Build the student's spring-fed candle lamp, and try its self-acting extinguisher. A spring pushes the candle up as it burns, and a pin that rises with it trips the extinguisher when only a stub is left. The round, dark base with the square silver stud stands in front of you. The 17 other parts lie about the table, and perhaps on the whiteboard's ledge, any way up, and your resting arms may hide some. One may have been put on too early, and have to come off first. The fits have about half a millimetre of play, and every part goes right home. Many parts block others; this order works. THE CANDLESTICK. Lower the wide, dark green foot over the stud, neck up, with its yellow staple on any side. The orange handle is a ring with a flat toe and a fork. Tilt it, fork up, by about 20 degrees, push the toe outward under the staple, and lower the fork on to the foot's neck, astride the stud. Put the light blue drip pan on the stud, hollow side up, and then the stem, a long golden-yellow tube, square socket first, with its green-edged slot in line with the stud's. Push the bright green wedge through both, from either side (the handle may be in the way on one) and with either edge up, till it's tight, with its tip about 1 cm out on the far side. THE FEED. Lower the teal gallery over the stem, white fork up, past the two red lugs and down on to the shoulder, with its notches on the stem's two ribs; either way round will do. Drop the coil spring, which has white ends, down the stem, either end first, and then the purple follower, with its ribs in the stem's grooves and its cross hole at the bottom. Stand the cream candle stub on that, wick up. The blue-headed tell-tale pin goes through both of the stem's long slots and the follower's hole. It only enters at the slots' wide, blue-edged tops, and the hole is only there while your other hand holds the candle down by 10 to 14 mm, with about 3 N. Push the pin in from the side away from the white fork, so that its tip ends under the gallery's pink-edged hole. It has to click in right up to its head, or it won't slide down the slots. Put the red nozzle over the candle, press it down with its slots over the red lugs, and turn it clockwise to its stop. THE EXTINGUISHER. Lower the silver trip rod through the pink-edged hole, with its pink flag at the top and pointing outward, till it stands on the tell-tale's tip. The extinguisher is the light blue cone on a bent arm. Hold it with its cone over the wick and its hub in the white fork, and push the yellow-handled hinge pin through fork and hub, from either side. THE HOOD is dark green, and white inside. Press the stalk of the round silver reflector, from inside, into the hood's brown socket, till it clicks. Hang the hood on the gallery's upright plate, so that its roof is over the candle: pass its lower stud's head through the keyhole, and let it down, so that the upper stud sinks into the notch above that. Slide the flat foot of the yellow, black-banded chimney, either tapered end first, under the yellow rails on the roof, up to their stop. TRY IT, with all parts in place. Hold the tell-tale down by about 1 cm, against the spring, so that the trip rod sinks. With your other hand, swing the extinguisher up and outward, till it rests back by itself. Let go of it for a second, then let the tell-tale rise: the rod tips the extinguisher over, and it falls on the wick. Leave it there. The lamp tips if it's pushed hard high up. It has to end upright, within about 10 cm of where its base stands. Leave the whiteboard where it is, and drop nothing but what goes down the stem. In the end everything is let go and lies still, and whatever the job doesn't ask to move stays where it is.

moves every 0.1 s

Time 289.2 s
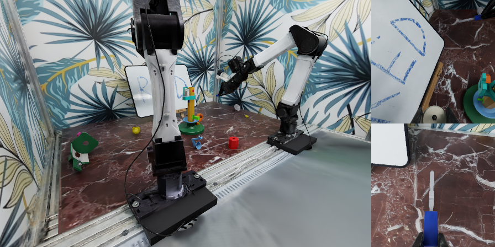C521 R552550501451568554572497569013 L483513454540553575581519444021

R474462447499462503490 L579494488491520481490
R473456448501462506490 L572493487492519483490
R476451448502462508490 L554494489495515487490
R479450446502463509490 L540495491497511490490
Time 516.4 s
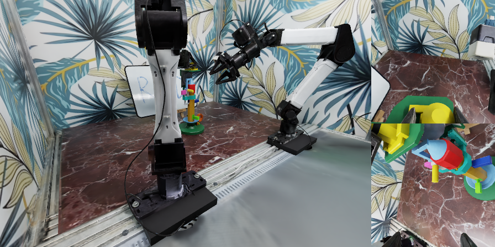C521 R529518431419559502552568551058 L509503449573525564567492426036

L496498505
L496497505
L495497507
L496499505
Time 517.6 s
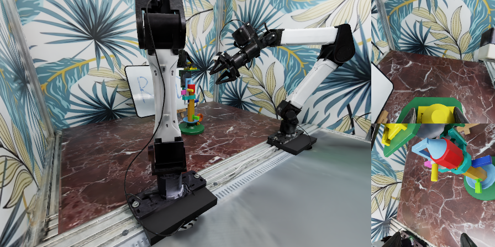C521 R529518431419559502552568551058 L506502452574524563567491426036

L499500502
L499500501
hold
hold
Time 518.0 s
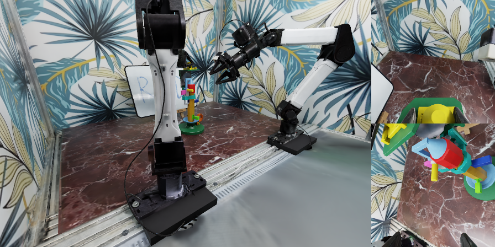C521 R529518431419559502552568551058 L506502452574524563566491425036

hold
hold
L499500501500499500511
L499500501500499500511
L500500501500499500506
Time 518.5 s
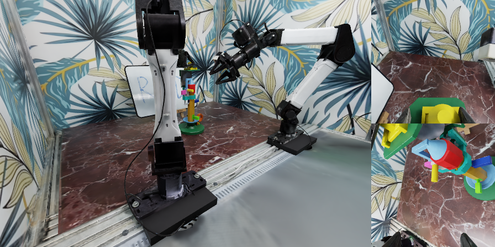C521 R529518431419559502552568551058 L506502452574524563566492425046

hold
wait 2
L501500500
L502500499
L503500497
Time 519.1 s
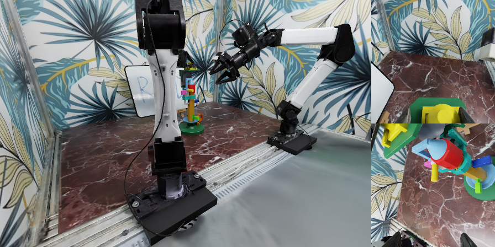C521 R529518431419559502552568551058 L506502452574524563567492426046

L504500496
L504500495
L505500493
L504500493
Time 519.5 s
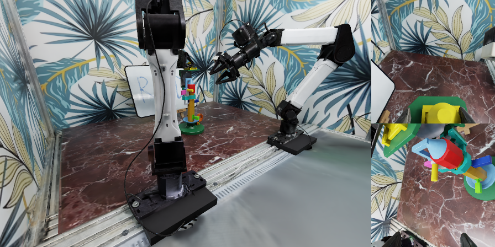C521 R529518431419559502552568551058 L505503453573524564567491426046

L504498493
L505495493
L505494493
L505494493
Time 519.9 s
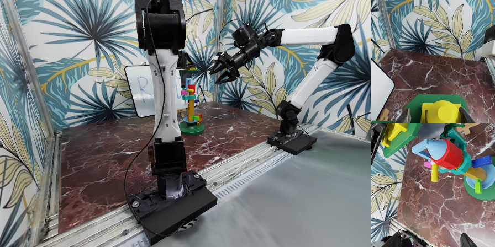C521 R529518431419559502552568551058 L506503452573525564567491427046

L504494494
L502496497
hold
L500503500
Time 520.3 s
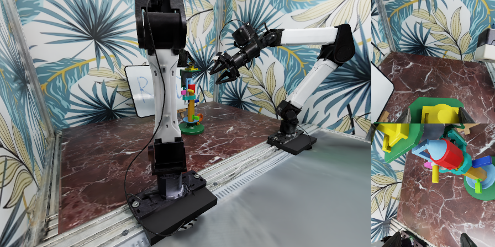C521 R529518431419559502552568551058 L506501451573524564567492426046

L500503500
hold
hold
hold
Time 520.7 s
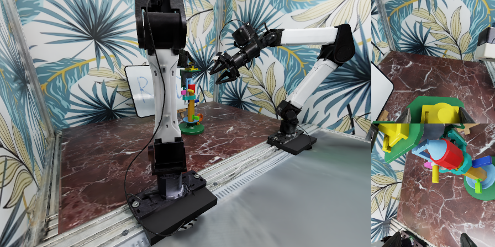C521 R529518431419559502552568551058 L506502451573524564567492426046

R505500501496501497476
R509501502491502494476
R513503504480505487487 L499500498
R516508505470508482500 L498500495
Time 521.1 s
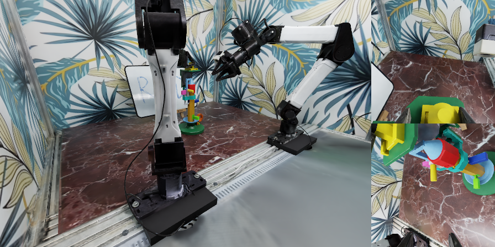C521 R530516433422563499556570544035 L506502451573524564567492426046

R516516505456512476500 L494499490499501500500
R517523502446514472500 L491496485
R512528504439517472500 L489493482
R507528504437520473500 L486493480
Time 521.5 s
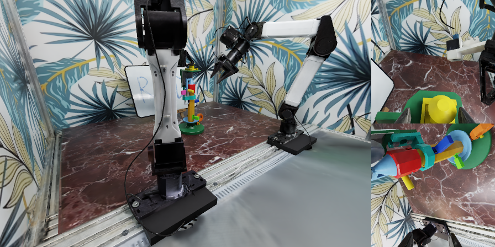C521 R531520440435574483574567507034 L505501449573524564568492427046

R499525510438522478500 L490500482497502500500
R492518517440523482500 L493508484494502500500
R485518526445524486500 L495516483489501502500
R480520532448524488500 L495520481485500504500
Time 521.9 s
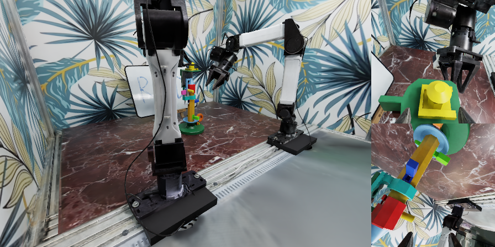C521 R527531452442568456579536451034 L502503444572528563568488427046

R481524529455520490500 L492516474483500510500
R482526527461517491500 L488509470483500515500
R488521517471512493500 L485503471487501520500
R492515511478509495500 L484507472488502521500
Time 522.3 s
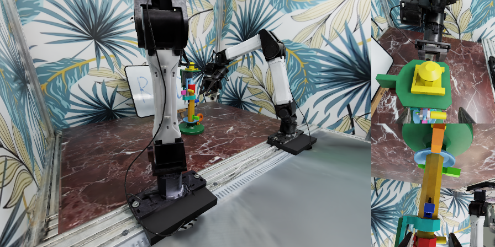C521 R521541462439558445572510431034 L500502438567544559569490429046

R497505503485506497500 L485518482488503520500
R499499500489504499500 L485527492488503519500
R501498499491503499500 L488537501488504515500
R502499499492503499500 L492540505488504512500
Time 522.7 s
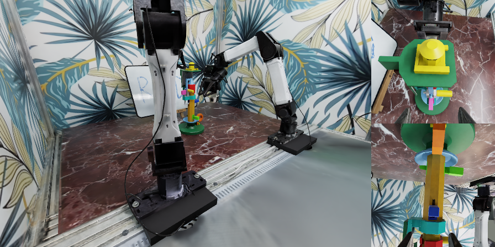C521 R520542463438555444570507429034 L496508437559560554569497428046

R502500499493502498500 L495532504490504508500
R503500498493502498500 L498522504493504506500
R503501498494502498500 L500511501496503504500
R503501497495501498500 L500505500498502502500
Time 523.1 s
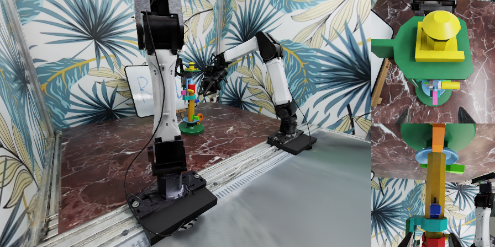C521 R520541463437553443569504428034 L495514438557566549568496427046

R503501497496500498500 L500503499
R502502497497500498500 L500503499
R501502498 L500502499
L500502499
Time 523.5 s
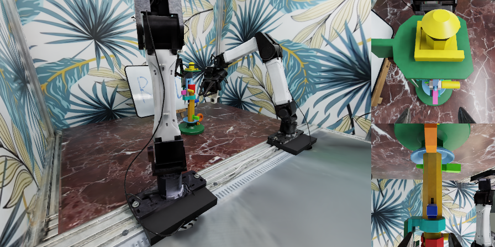C521 R520542462438552442569500427034 L495514438556567549568497427046

L500502499
L500502500
L500502500
hold
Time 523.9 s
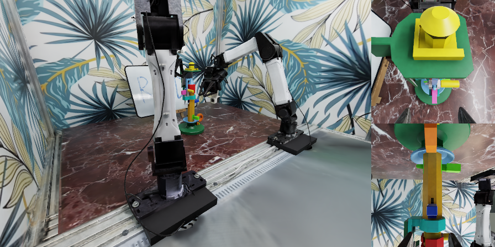C521 R520542462438552442569500427034 L495515438557567547567496426046

hold
hold
hold
R498501498 L502502503501500500473
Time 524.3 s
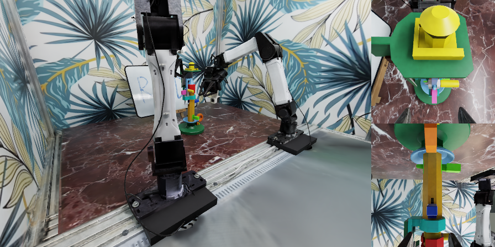C521 R520542462438552442569500427034 L495515438557567547567495426046

R496503497 L504504505501500500473
R492505494502500501500 L508508509502500500485
R488508492503500501500 L511513512
R486508489504499501500 L511517514
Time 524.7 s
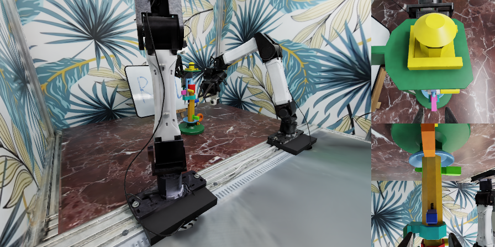C521 R519544461438552442568499427034 L497516439557567548566497425019

R485505491505500502500 L509518514501498499500
R487504494505500502500 L508517514501497499500
R489503496505501502500 L507517512500497500500
R491500498505501503500 L506512510
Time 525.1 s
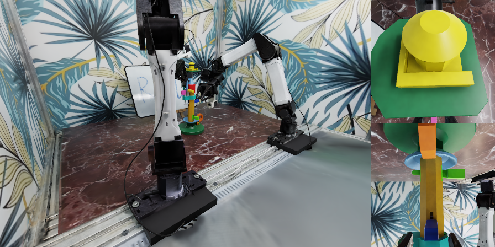C521 R515547458438552441569498427034 L501520442558566548565498424019

R493501498505501502500 L504511508
R493500497505500502500 L503512505498498499500
R493498496505500502500 L503513503498498499500
R494499495505500501500 L502511502
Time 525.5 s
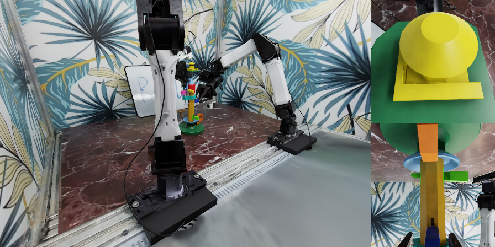C521 R513548456438552441568498427034 L502521443558566548566498425019

R496500495504500501500 L502509502
R498498497505500501500 L501507502
R498496499505500502500 L500506502
R499495501505500502500 L500506501
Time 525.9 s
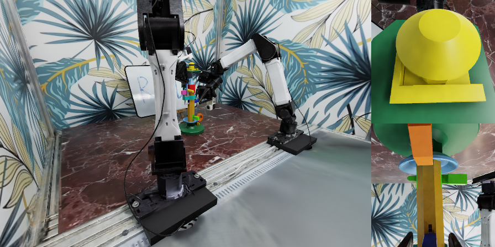C521 R513549455439552440568497427034 L502522444558566548566497425019

R499495501505500502500 L500507501
R499495500505500502500 L500506501
R499495500505500502500 L500504501
R499495500504500501500
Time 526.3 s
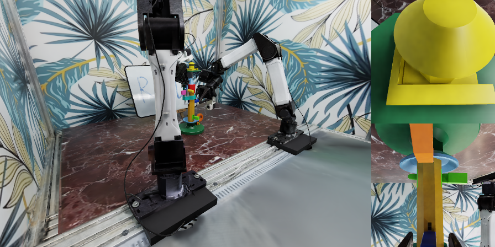C521 R513548455438553442568499427034 L502523444557566548567497426019

R499497501503500501500
hold
hold
hold
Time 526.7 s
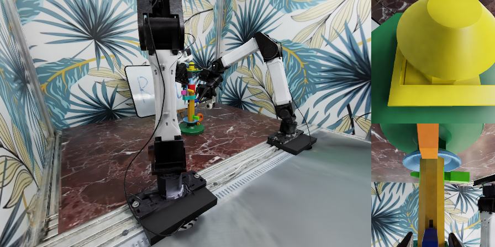C521 R513548455438553443568501427034 L502523444557566549567497426019

hold
hold
R500500500500500500466 L501500499499500500481
R500500500500500500466 L502500498499500500481
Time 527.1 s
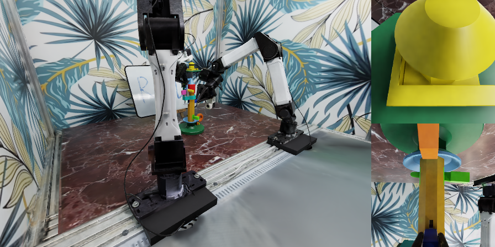C521 R513548455438554443568501427013 L502523444557566549567497426007

R500500500500500500487 L501500498499500500494
R500500500500500500488 L501500498499500500494
R500500500500500500488 L501500498499500500494
L501500498
L501500498
L501500498
L501500498
L501500498
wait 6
R501504501501500498490
R503508502503501496490
R504511503503501495490
R504513504504501495490
R504515504504501495490
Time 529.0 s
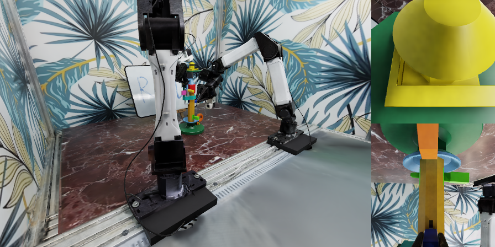C521 R513548455438554443568501427013 L502523444557567548567496426007

R505517504503501494490
R505519504504501494490
R505520504504501494490
R505522505504501493490
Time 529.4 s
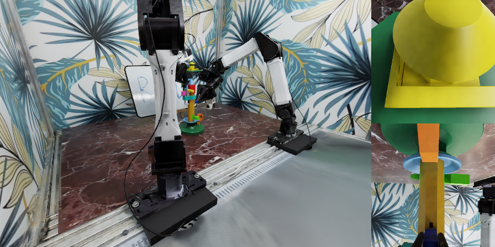C521 R513549455438554443568502427013 L502523444557567548567496426007

R505520505504501493490
R505519505503501493490
R505519505503501493490
R505519504503501493490
R505519505503501493490
R505519505503501493490
R505518505503501494490
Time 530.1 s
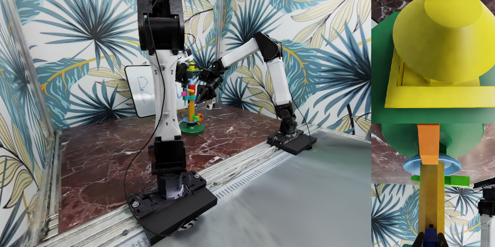C521 R513549455438555444568502427013 L502523444557567548567496426007

R505517505503501494490
R504516504503501495490
R504515503502501495490
R504514503502501495490
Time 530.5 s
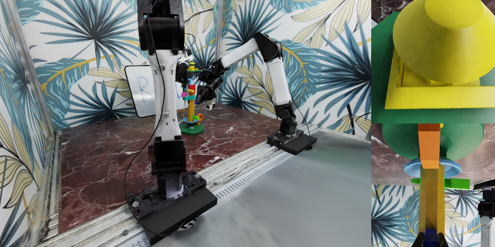C521 R513550455438555444568502427013 L502523444557567548567496426007

R504513503502501495490
R504512503502501495490
R504512503502501495490
R504512503502501495490 L498499500503500497509
R504512503502501495490 L496499500505500495500
R504512503502501495490 L495499499509500490500
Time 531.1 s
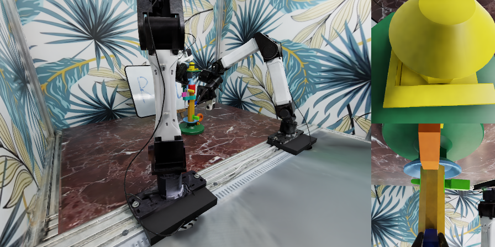C521 R513550455439556444568503427014 L502523443557565549567497426008

R504512503502501495490 L496500498512501486500
R504512502501501495490 L496500498515501483500
R504511502501501496490 L496500499517501481500
R504511502501501496490 L496499500518501481500
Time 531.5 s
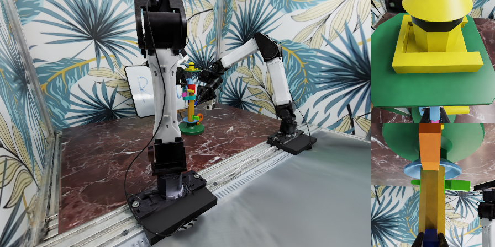C521 R513551455439556444569503427014 L501524442564551557567498426008

R504511502501501496490 L496499500518502480500
R504511502501501496490 L496500500517502481500
R504511502501501496490 L496501499517502481500
R504511502501501496490 L496502499517502481500
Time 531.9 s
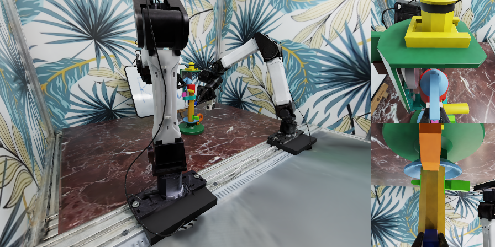C521 R513551455439556444569503427014 L499524441572525565567497426008

R504511502501501496490 L495502499518502481500
R504511502501501495490 L495502500517502482500
R504511502501501495490 L496502499517502483500
R504511502501501495490 L496501500513500488500
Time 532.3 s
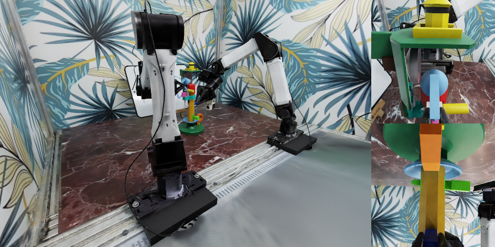C521 R513551455439556445568503427014 L498525440576502565565497424008

R504511502501501495490 L497500499508499493500
R504511502501501496490 L498499499505499497500
R504511502501501496490 L498499499504499499500
R504511502501501496490 L498499500504499500500
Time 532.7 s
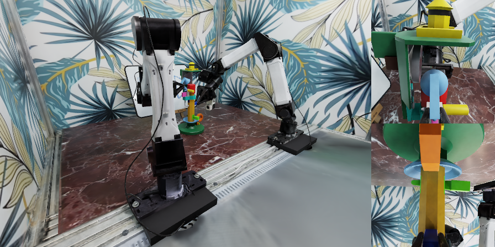C521 R513551455439556444568503427014 L498525440576496565565495424008

R504511502501501496490 L498500500504499501500
R504511502501501496490 L498499500504499501500
R504511502501501496490 L498499500504499501500
R504511501501501496490 L498499500503499501500
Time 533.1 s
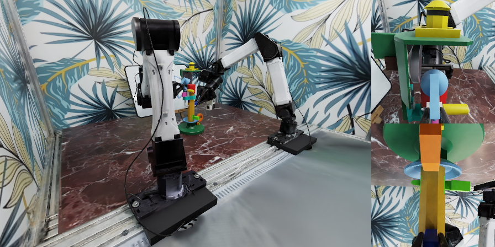C521 R513551455439556444568503427014 L498525440576495565565497424008

R504510501501501496490
R504511501501501496490
R504510502501501495490
R504510502501501495490 L500499500501500501514
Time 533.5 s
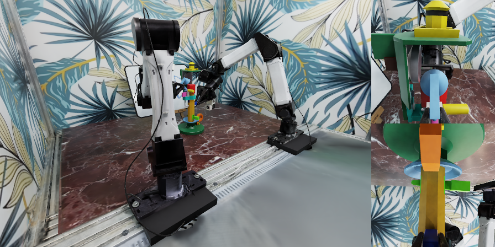C521 R513551455439556444568503427014 L498525440575495565565498424010

R504510502501501495490 L500499500501500501514
R504510502501501495490 L500499500500500500509
R504510502501501495490
R504510502501501495490
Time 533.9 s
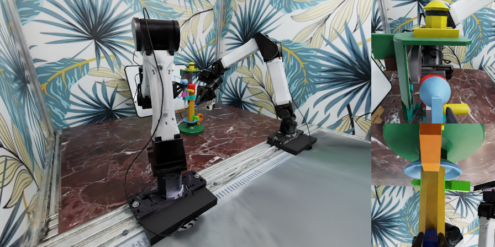C521 R513551455439556444568503427014 L498525440575495565565498424021

R504510502501501495490
R504510502501501495490 L498499499
R504510502501501495490 L497499498
R504510502501501495490 L495499495
R504510502501501495490 L493499492
R504510502501501495490 L490499489501501500500
R504510502501501495490 L491498487
R504510502501501495490 L493497488
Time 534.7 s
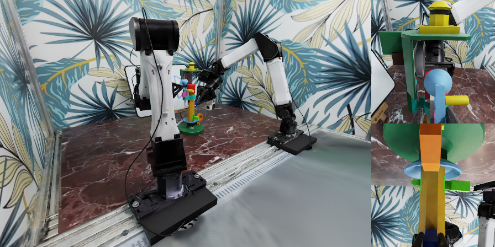C521 R513551455439556444568503427014 L494526438575494566566498425021

R504510503501501495490 L494498489
R504510503501501495490 L494498490
R504510502501501495490 L494498490
R504510502501501495490 L495499491
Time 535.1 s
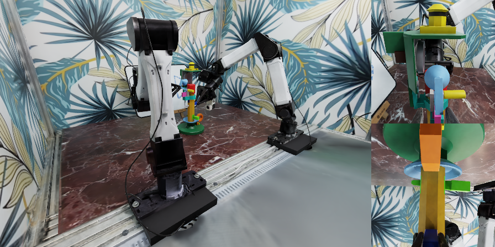C521 R513551455439556444568503427014 L492526436575494566566499425021

R504510502501501495490 L496499492499501500500
R504510502501501495490 L497499494
R504510502501501495490 L498499495
R504510502501501495490 L499498496
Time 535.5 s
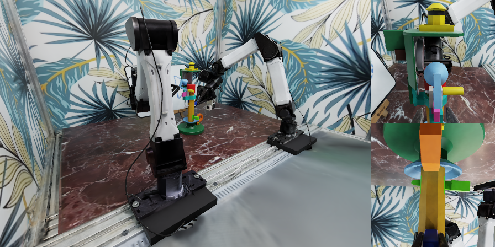C521 R513551455439556444568503427014 L492526435575494566566499425021

R504510502501501495490 L500498496
R504510502501501495490 L499498496
R504510503501501495490 L499498496
R504510503501501495490 L500498497
R504510502501501495490 L500498498
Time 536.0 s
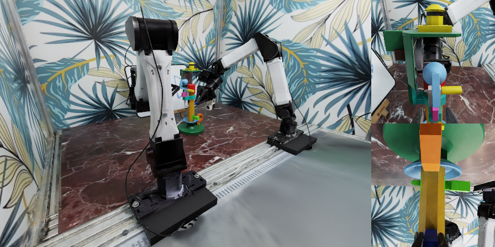C521 R513551455439556444568503427014 L491526434576494565565499424021

R504510502501501495490
R504510502501501495490
R504510502501501495490
R504510502501501495490
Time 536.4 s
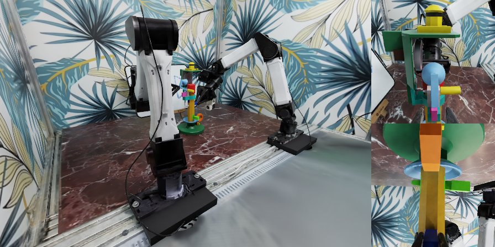C521 R513551455439556445568503427014 L492526434576494565565499424021

R504510502501501496490
R504510503501501495490
R504510502501501495490
R504510502501501495490
R504510502501501495490
R504510502501501496490
R504510502501501495490
R504510502501501495490
R503507501500501496490
R503504501500500497490
R502501500499500498490
R501498499498500499490
R500495498498500500490
R500493498497500501490
R499490497496499501490
R499487497496499502490
R498487496496499502490
R499489496496499503490
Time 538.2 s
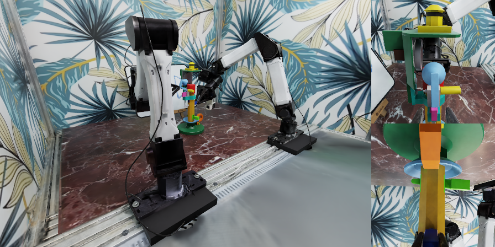C521 R513550455439556444569503427014 L492526434576494565565498424021

R499489497496499503490
R499489497496499503490
R498489496496499503490
R498489496496499503490
R498489496496499503490
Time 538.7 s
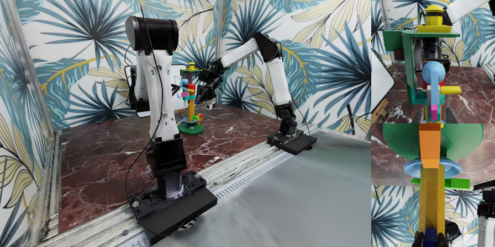C521 R513550455439556444569502427014 L492526434576494565565498424021

R498491497497499502490
R499492497497499502490
R499495497498499502490
R499498498
